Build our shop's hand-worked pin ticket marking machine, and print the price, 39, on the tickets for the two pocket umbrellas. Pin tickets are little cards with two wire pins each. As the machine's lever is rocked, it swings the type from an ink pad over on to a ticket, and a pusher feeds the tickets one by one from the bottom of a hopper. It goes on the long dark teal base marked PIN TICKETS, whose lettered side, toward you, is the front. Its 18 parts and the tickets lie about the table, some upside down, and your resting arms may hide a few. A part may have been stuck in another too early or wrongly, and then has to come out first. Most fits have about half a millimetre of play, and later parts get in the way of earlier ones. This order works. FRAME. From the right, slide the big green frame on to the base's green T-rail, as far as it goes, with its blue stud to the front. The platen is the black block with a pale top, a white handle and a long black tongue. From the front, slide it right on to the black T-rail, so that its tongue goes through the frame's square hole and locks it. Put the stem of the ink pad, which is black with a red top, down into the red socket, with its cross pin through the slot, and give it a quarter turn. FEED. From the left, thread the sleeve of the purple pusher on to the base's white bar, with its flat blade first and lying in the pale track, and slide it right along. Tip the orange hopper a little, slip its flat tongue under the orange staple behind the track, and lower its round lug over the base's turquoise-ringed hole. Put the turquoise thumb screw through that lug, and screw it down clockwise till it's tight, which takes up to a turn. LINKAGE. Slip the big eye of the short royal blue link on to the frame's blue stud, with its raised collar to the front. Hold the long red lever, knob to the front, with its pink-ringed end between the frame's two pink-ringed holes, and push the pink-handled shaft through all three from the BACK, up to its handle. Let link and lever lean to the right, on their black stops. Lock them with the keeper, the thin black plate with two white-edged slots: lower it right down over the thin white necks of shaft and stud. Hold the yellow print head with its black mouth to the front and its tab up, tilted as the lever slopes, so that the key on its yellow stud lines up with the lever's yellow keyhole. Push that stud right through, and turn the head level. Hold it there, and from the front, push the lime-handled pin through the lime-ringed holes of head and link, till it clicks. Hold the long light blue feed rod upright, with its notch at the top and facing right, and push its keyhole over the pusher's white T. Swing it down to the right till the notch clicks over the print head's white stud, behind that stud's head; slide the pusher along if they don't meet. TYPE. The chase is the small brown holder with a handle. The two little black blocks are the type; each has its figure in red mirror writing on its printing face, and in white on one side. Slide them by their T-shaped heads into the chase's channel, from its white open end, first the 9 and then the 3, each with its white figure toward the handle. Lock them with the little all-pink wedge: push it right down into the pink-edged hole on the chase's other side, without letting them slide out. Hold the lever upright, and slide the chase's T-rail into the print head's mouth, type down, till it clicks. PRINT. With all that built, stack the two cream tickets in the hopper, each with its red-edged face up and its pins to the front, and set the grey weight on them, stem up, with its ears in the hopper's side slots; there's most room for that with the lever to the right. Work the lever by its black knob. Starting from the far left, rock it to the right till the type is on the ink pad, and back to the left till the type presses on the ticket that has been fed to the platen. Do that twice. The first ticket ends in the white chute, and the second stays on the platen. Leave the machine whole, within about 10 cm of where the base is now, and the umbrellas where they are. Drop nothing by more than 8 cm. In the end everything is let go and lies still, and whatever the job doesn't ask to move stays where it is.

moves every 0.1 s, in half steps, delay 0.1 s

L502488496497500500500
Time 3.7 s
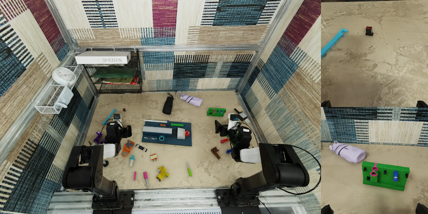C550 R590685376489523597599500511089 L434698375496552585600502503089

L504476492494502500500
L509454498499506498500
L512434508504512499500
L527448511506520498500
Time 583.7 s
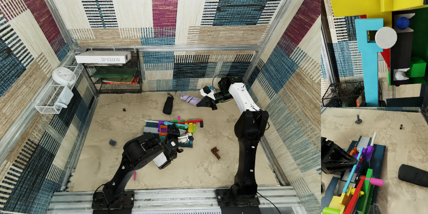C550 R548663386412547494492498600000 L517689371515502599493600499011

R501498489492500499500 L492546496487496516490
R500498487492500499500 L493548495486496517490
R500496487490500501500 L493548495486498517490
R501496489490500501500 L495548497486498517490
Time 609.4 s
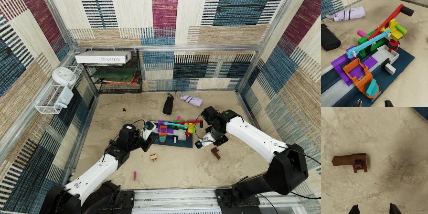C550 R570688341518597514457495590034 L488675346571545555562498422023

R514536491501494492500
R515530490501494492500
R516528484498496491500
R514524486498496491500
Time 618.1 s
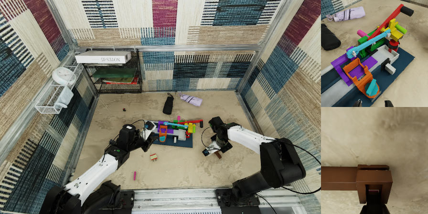C550 R584708343524596513453500588014 L488675346570545555562498422023

hold
hold
R502502496
R502502496
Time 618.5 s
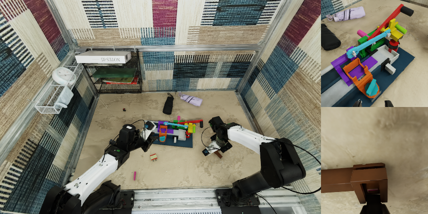C550 R584708343524596514453499588014 L488675346570545555562498422023

R502502496
R502502496
R506502500
R510504505
R513504510
R515502511
R514500514
R509496514
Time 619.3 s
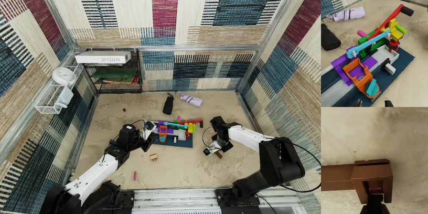C550 R586709344524596512453500588014 L488675346570545555562498422023

R505496512
R499494511
R499494511
R501494510
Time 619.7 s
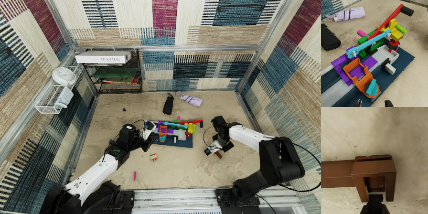C550 R587710344524596512453501588014 L488675346570545555562498422023

R501494510
R498494510
R498494510
R500496506
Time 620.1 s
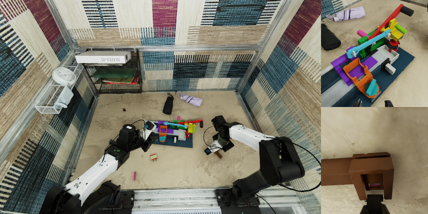C550 R587709345524596513453500588014 L488675346570545555562498422023

R500498503
hold
hold
R501484492497502500500 L497504490497516505500
R503466485494502500500 L493508480493530511500
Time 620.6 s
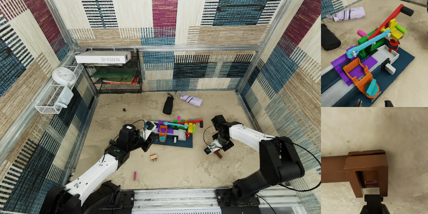C550 R587709345524596513453500588014 L488675346571546554562498421023

R498448486494506500500 L478488492494538508500
R493436485496510501500 L469462503498544504500
R481428487498520504500 L462446511502540496500
R470426483498530507500 L465442506504536492500
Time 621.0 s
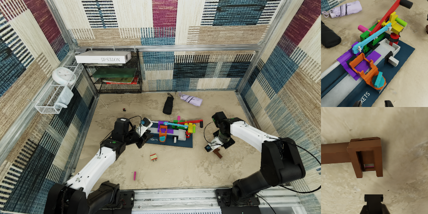C550 R586701346524596512456500590014 L480671351574550546553500415023

R453428485498536510500 L479458491502530490500
R443430485498542513500 L490470485499524490500
R453448482495538510500 L502482480498520491500
R448464479492544509500 L506488485499516493500
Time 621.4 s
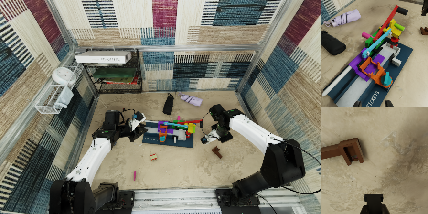C550 R577688349519597513470494595014 L476666352578547540546500411023

R440476475489550509500 L508490488500512494500
R427484475489556509500 L508490491500510494500
R420490476491560511500 L508490494499508496500
R423498471490562506500 L508490494499506496500
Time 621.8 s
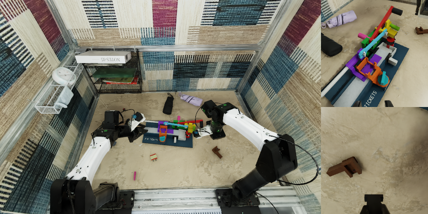C550 R566685349517598507490495599014 L476666351580547538543499410024

R423502468488564505500 L505492496499504496500
R422502464488564502500 L503494497
R422502464488566502500 L502496499
R423502458489566499500
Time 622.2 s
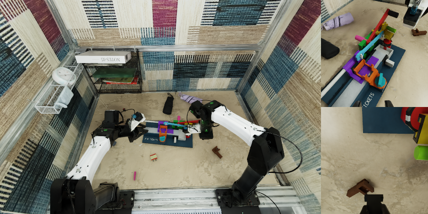C550 R553685346515599499516499599014 L477665350582545536541498409024

R424504457487566498500
R423506452489566496500
R423510452490566495500
R426520453491562492500
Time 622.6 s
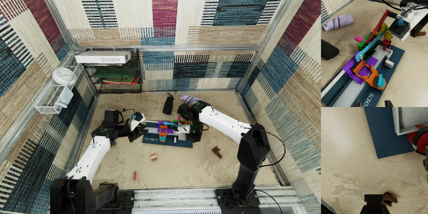C550 R539687341514599492543502590014 L477665350582545536541498409024

R427532454492560491500
R449530462494548492500
R458540462494542492500
R460546465496538493500
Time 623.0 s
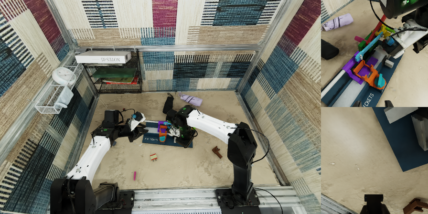C550 R530691336515598485561503579014 L477665350582545536541498409024

R464546470496530493500
R470552471496526493500
R478550474496522493500
R485546476496518493500
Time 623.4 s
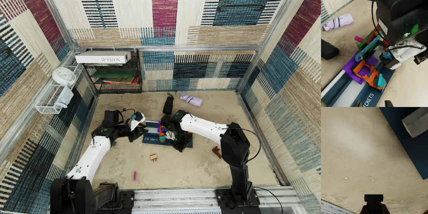C550 R524698333515597483570502571014 L477665350582545536541498409024

R492544478496514493500
R498540479496510495500
R502536480496508495500
R501532483496506495500
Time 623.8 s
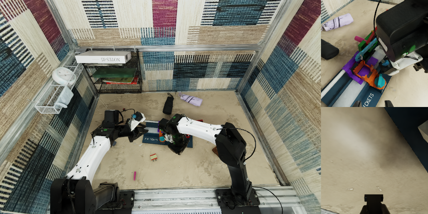C550 R523703331515597482574501567014 L477665350582545536541498409024

R500528484498504494500
R504528483496502493500
R509530482496502493500
R511528483495502494500
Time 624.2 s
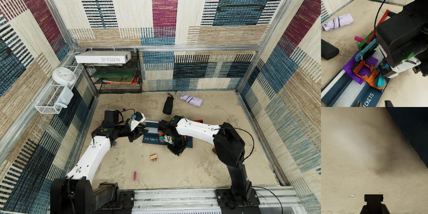C550 R522705331516597481574501567014 L477665350582545536541498409024

R511522485495502494500
R508516488496502495500
R508514488498502494500
R508512488498502494500
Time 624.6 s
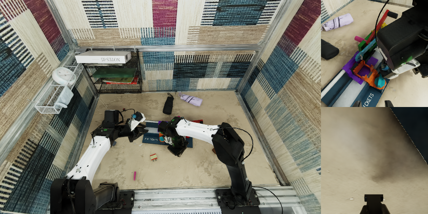C550 R522706331516597481574501567014 L477665350582545536541498409024

R510512487498502494500
R508510488496502495500
R505506490
R502504496
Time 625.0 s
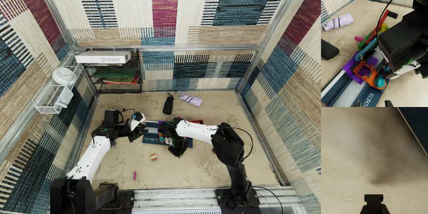C550 R523708329517596480575500566014 L477665350582545536541498409024

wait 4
R498506501
R498512501
R497516503503500500500
R498516501
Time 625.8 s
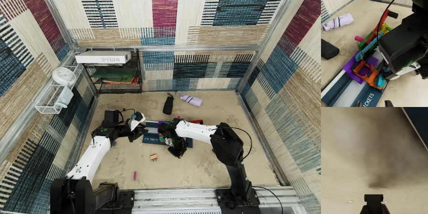C550 R523709329518596479575500566014 L477665350582545536541498409024

R498514501503500500500
R500510503
R500506506
R500502506
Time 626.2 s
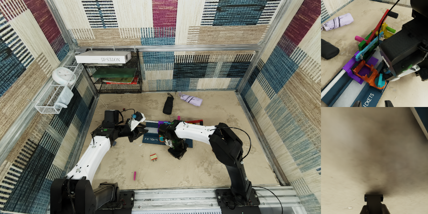C550 R523711328518596479575500566014 L477665350582545536541498409024

R500500506
R500500506
R500500506
R500500506
R500500506
R498500504
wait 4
R498502501
R500502497500500500500
R500502497500500500518
R500502497500500500518
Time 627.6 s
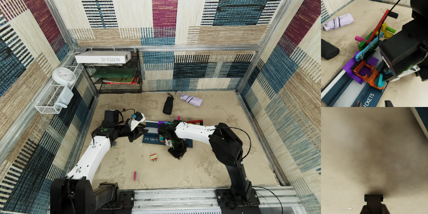C550 R523711329518596479575500566019 L477665350582545536541498409024

R500502497499500498512
R502500496
R503500495
R503500495
R503500497
R503500497
hold
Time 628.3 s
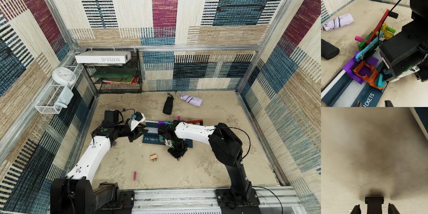C550 R523712328518596479576500566031 L477665350582545536541498409024

hold
hold
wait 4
R500480497499500498500
R502462493497500497500
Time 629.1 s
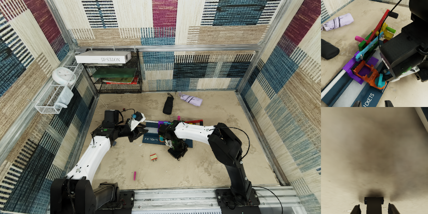C550 R523712328519596478576500566031 L477665350582545536541498409024

R495444497500500500500
R490436498503500503500
R487426503508502509500
R487418506510502515500
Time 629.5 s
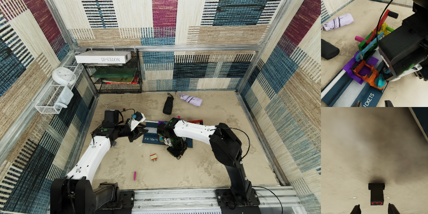C550 R521706328519596479575500566031 L477665350582545536541498409024

R482394510518500527500
R475372513522496539500
R492364525524494550500
R511368535522492554500
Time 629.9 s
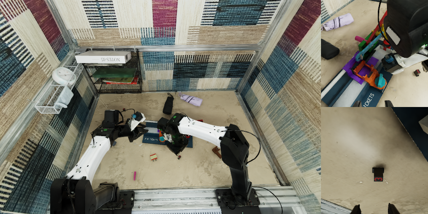C550 R519691330506599488574504567031 L477665350582545536541498409024

R539408543514492551500
R563452549508494543500
R569486544503492537500
R540494529502488530500
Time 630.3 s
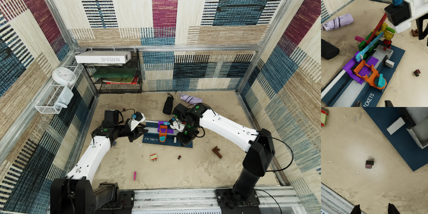C550 R530680337487599491574516566031 L477665350582545536541498409024

R536496524506486532500
R541496523508486535500
R558502525510488536500
R541496523510492531500
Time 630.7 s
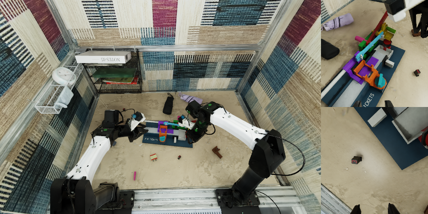C550 R540683341477597489571525566031 L477665350582545536541498409024

R537496519516490534500
R541498515520488536500
R558502513521490540500
R543496516520494530500
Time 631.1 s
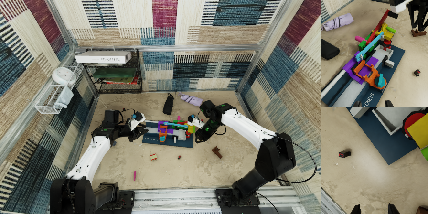C550 R551686342465593491568532566031 L477665350582545536541498409024

R537496513526492531500
R541500505531490534500
R555502503533494535500
R565502503538498536500
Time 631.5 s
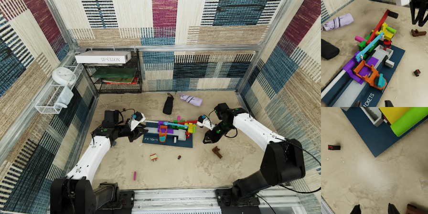C550 R561689342455589497566535566031 L477665350582545536541498409024

R559502502545496535500
R541500499543492529500
R541498496549494527500
R543500495556496526500
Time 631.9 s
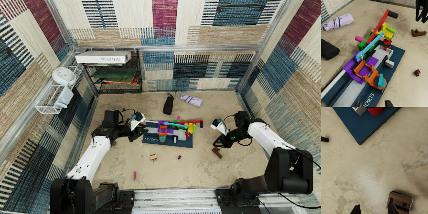C550 R572692341445583510564534569031 L477665350582545536541498409024

R547504484562500524500
R548502486566502520500
R538498489571502513500
R533496490575502508500
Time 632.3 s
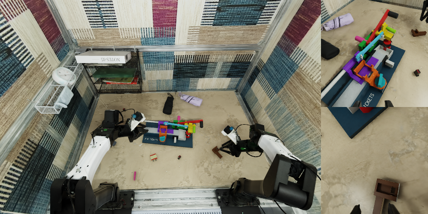C550 R582696335439573532567525570031 L477665350582545536541498409024

R528498487572506502500
R525500487570508499500
R515494496556502498500
R507498496544502499500
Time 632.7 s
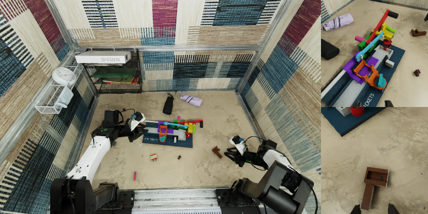C550 R588699330442561554573509568031 L477665350582545536541498409024

R502500496534504500500
R498508488527508504500
R498506488522508505500
R496500495519504504500
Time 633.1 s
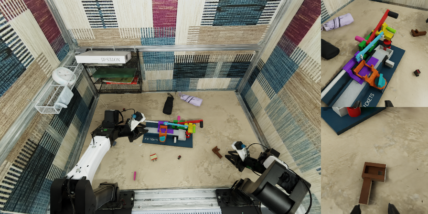C550 R588702328444556561575504566031 L477665350582545536541498409024

R492500496514502507500
R486502496508502512500
R486504496505502512500
R487502498505502512500
